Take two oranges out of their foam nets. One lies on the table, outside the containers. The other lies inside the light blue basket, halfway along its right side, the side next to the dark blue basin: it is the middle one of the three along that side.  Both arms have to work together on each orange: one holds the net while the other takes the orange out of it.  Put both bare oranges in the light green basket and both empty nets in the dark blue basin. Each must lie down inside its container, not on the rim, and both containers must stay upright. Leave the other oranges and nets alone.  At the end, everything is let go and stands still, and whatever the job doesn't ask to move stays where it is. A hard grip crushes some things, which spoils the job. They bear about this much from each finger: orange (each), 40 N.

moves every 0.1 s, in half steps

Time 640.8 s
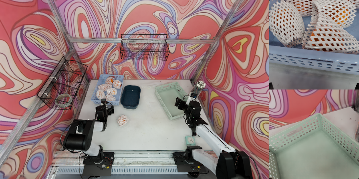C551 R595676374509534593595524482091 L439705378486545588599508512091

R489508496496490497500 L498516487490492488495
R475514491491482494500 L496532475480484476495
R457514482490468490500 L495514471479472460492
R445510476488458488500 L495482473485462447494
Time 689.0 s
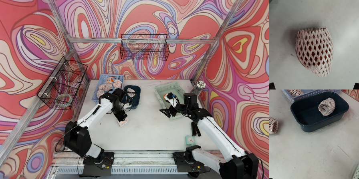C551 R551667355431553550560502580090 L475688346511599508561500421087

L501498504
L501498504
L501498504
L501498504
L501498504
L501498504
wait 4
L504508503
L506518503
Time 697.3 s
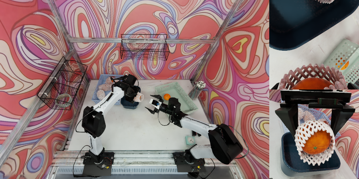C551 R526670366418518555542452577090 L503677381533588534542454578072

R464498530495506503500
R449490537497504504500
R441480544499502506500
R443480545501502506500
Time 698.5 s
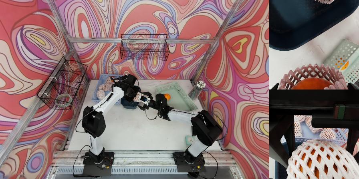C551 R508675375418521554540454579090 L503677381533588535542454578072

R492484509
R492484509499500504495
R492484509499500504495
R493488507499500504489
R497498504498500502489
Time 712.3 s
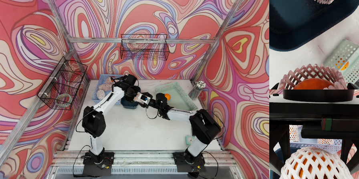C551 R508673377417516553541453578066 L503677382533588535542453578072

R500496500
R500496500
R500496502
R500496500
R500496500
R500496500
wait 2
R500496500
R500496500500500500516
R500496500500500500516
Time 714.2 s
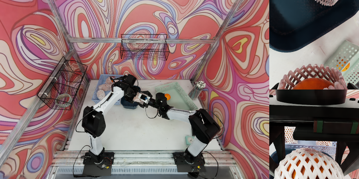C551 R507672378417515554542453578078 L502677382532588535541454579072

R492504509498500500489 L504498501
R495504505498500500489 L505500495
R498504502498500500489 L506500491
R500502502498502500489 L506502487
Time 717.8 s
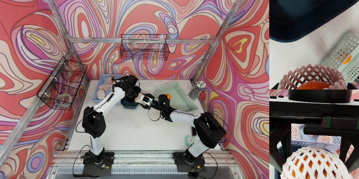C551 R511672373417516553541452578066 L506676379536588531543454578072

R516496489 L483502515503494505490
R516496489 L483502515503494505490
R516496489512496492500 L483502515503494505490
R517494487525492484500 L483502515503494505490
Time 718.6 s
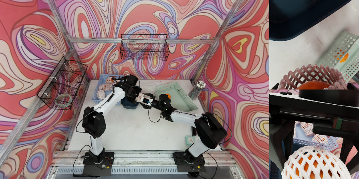C551 R512671374417515554537442572066 L508675380538586533543452576072

R518500479474502518500 L472510509499492508490
R520498477456506531500 L472510509499492508490
R520496479451510536500 L471508515501492508490
R522494482451512536500 L470506519503490507490
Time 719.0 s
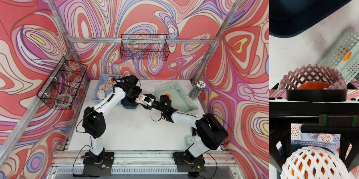C551 R513671372417515554543457579066 L508676378538587530544454577071

R521494484479504516500 L469506523504490509490
R521492485505498497500 L467504527506490509490
R521492484530492479500 L466504528506488509490
R523492484546488468500 L466504528506488509490
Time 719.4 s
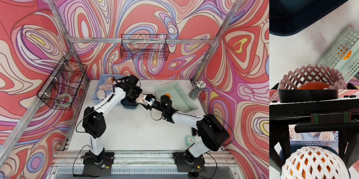C551 R514671372418515555545459579066 L509675378540587531544453577071

R524494482551486465500 L463506526504488509490
R520498477551484463500 L458512521502488513490
R517502473526488478500 L454514520500488512490
R518502471503492494500 L452516518499486514490
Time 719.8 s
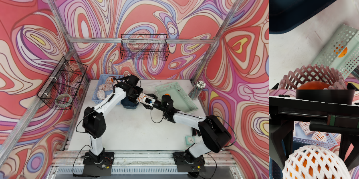C551 R516669372418515555539444573065 L511674378542585532544451575071

R515504472496494501500 L450516517499486514490
R514502476498494502500 L450516519501486516490
R514502480 L447516523501486514490
R513500482 L449514525501486514490
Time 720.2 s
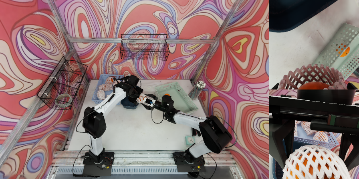C551 R516670371417515554539445574065 L511675377541586530544452576071

R513500482 L449514525503486515490
R513500484 L449514525503486515490
R513500484 L449514525503486515490
R513500484 L451514526503486515490
R506502491498496500500 L451514526503486515490
R496506497496498501500 L451514526503486515490
R485508505493498505500 L451514526503486515490
R475510514489498506500 L451514526503486515490
R466512518486500510500 L453512526504486513490
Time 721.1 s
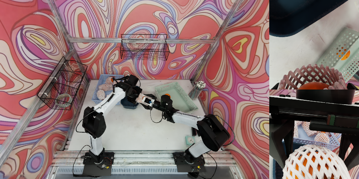C551 R513670372417515553539447575065 L508675379538587531543453577071

R468512521484502509500 L464510520504490511490
R477510516486502508500 L477508514503494507490
R484508511489502506500 L490506508
R493508505491500504500 L500506502
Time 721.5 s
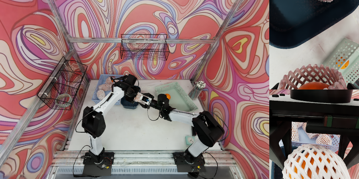C551 R510671375417515553540451577064 L504676381533588534542454578071

R498506502493500503505 L504504501
R498504500495500503527 L506502499
R498502500495500503527 L506500499
R498504500498498502516 L515498495499504496490
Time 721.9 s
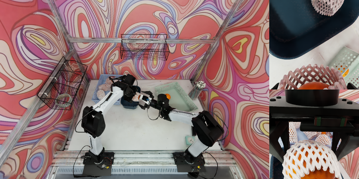C551 R510671376417513555543452577090 L499677383528589537540454579071

R496510497 L535494484496510489490
R497514495 L538494482496510489490
R499514496 L533494486496510489490
R492516501 L526494489497508491490
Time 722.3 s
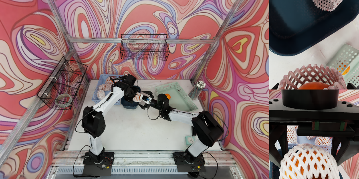C551 R510670376417513555543453577090 L501677382529589536542454579071

R487516506 L515494495497504493490
R482516509 L508496499
R482512507 L504496503
R487508502 L501496504
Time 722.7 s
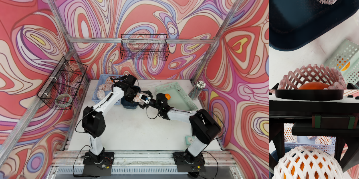C551 R508672377417514554543453577090 L503677381533588534542454578071

R492506499 L501498504
R494504497
R494504497
R494502497500500498495 L498502500
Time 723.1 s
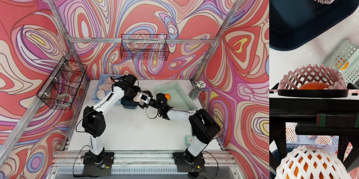C551 R508673378417514554543453577090 L503677382533588534542454578071

R494502497500500498495
R496500497500500498489
R498502498500500498489 L496502497
R500504500498500498489 L496502497
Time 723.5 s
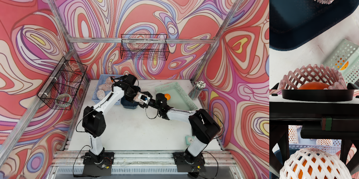C551 R507672377417514554542453578077 L503676382533588534542454578071

R500502500500500498489 L496502497
R502502502500500500489 L496502497
R504502503500502500489
R504500503500502500489
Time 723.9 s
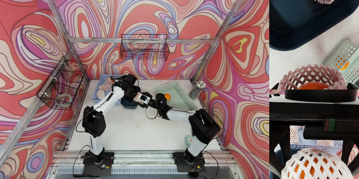C551 R507673377417515553541453578070 L503676382533588534542454578071

R504500503500502500495
R504500503500502500495
R504500503500502500495
R504500503500502500505
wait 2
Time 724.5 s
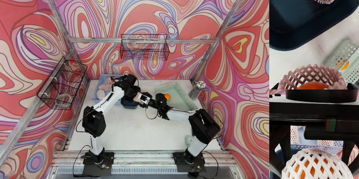C551 R507673377417515553541453578069 L503676382533588534542454578071

R502500500498500500515
R502500500498500500515
R500500500500500500510
hold
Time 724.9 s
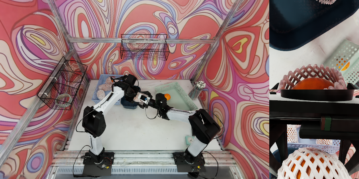C551 R507673377417515554542452577083 L503677381533588534542455579071

R497500495
R499500496
R503500494
R508498491
R506498491
R506498491
R506498491
R506498491
R506498491500498500495
R506498491500498500495 L502496502
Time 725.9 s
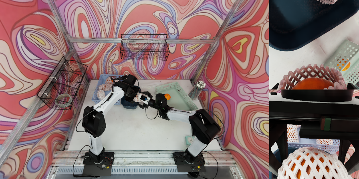C551 R507673377417515554542453577082 L503677381532589533542455579071

R505498495500500500489 L502496502
R505498497500500500489 L502496502
R502502500498500500489
R502504500498500500489
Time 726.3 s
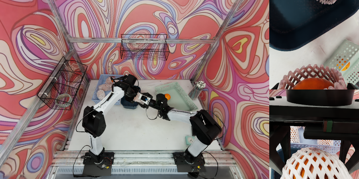C551 R508672376417515553541453578065 L503677381533588534542455579071

R502502502500502500489
R502500502500502500489
R502500502500502500495
R502500502500502500495
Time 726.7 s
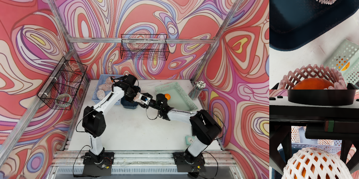C551 R508672376417515553541453578064 L503677381533588534542454579071

R502500502500502500495
R502500502500502500505
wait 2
R499474492510492514500
R497448483519482528500
R502448480524478535500
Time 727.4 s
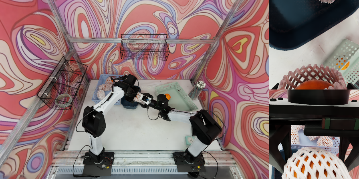C551 R509672375415511552542454578064 L504676381534588534542454578071

R502448478528474538500
R501460474530472534500 L496504499
R501468472531472532500 L496506497
R503480472535472523500 L494506499
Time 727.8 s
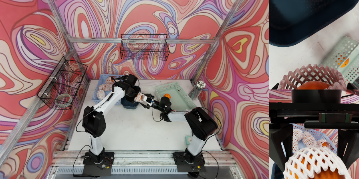C551 R511671374411496546542454578064 L505676381535588533542454578071

R505492474538472513500 L492506501
R509494481536478504500 L489506502
R516498489531486497500 L487506504
R514502490510494502500 L489506502
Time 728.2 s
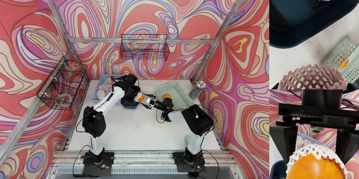C551 R514671373408488538538446575064 L504676381534588534542454578071

R512510490495500507500 L496506499
R506510491490500508500 L503504494
R503506494493500507500 L505500497
R498504500 L504498499
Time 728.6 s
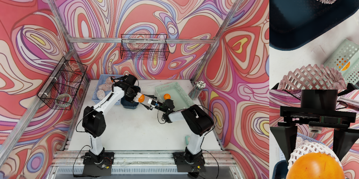C551 R515671372408487538539449577064 L503677381533588534542455579071

R498506500 L504498499
R498506500 L504498499
R498506500 L504498499
R498506502 L504498499
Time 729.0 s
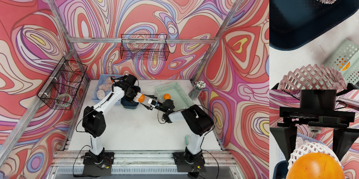C551 R515671372409487538540450577064 L503677381533588534542455579071

R496506501 L504498499
R496506501 L504498501
R498506502
R498504502
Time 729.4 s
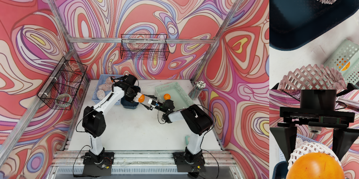C551 R515671372409486538540449577064 L503677381532588534542455579071

R498504502
R498504502
R498504502
R498504502
R498504502
R498504502
R500504502
R500504502
R500504502
R500504502
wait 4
R505516497490502498500
R510528492482502499500
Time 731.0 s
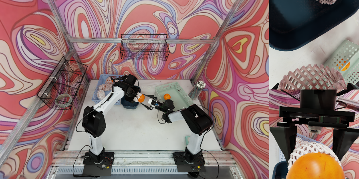C551 R515671372409486538540450577064 L503677381532588534542455579071

R525546486474508487500
R540566481468514476500
R554568469460520462500
R563574467454526451500 L492498509
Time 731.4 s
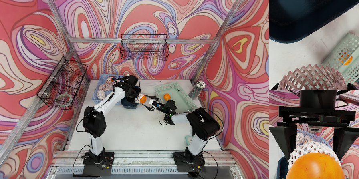C551 R519670369410494544541452577064 L506677379536588531544455578071

R556528461467522459500 L481498515506494503490
R544482457481516472500 L481498517506492503490
R528488468489510482500 L481500513504494503490
R516484480497506491500 L495502495
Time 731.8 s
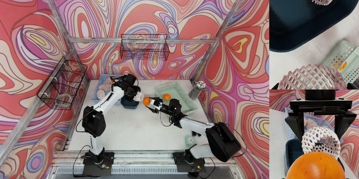C551 R525670364415512551541456580064 L503676383534587536541452578071

R508490491 L505504485
R503484494508500501500 L505504485
R501470494513498504500 L502504486
R499462494517496507500 L502506488
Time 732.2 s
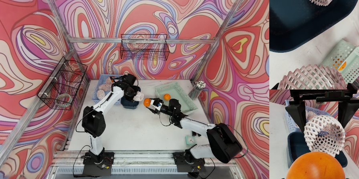C551 R526673364417518552541458581064 L503676383534587536541452578071

R499462494515496507500 L502506488
R499464494515496507500 L500508490
R497470493511496506500 L499508492
R497482493508498503500 L499506494
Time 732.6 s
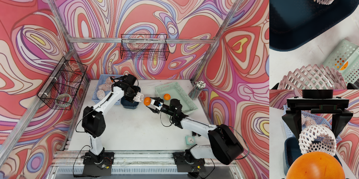C551 R526669364416512552542454578064 L503677382533588535542453578071

R499496496 L501502496
hold
hold
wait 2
R508536491484496489500 L488508498495492507505
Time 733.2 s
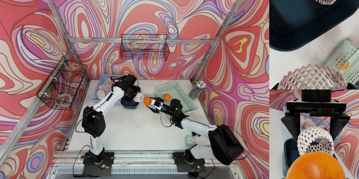C551 R526668363415512552542453578064 L503677381533588534542454579071

R517568483472494477500 L474516495492484513500
R550588481455496466500 L460526499484474521500
R582594484445502456500 L450532509483466527500
R620580499438512450500 L443542524477458535500
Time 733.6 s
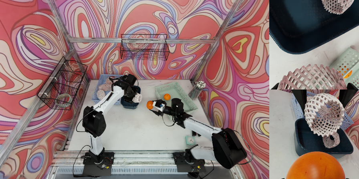C551 R535678362419533549536462585064 L499677380523592532536461585072

R637562506437516446500 L436560529472454540500
R648554511437518444500 L435570533470452543500
R653558505433518443500 L431568532470452543500
R655568506429520442500 L440564540475456536500
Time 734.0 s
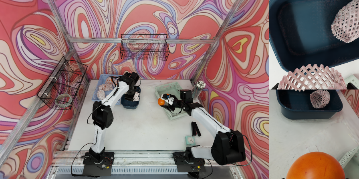C551 R558679371438561550541471587063 L494683387504597525523475594072

R658570504425522442500 L447566543480462533500
R651564509430520447500 L464576542484472523500
R644554514436520452500 L478586541489482516500
R621566518446516464500 L483596527488490512500
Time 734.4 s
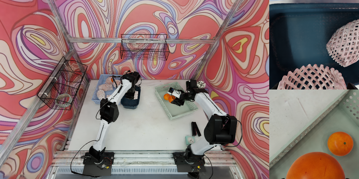C551 R581685381463584539547481586063 L492691395494598520514481597072

R600576520452514473500 L486600522488494510500
R567596510458508486500 L485598514488496512500
R546602506465504494500 L483604505485496514500
R530596491468502498500 L482594499483496513500
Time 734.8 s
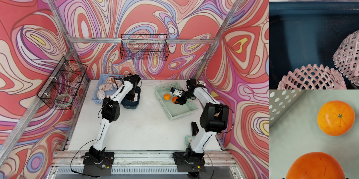C551 R591698386471592526550491586063 L492701396492598516514486598072

R523582488471502501500 L480584498486496512500
R517558485477502502500 L480568498488496512500
R513542482479502502500 L480560496490496510500
R509528481483502503500 L480552498490496510500
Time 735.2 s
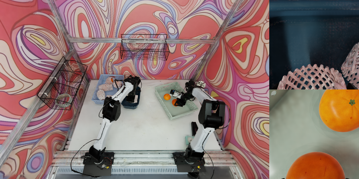C551 R593706387471593521550496586063 L492706395490599513514489598072

R506522481483502503500 L480548496490496510500
R506518481483502503519 L482542499492496509514
R504518478483502503519 L482540499492496509511
R504518478483502503512 L482540499492496509506
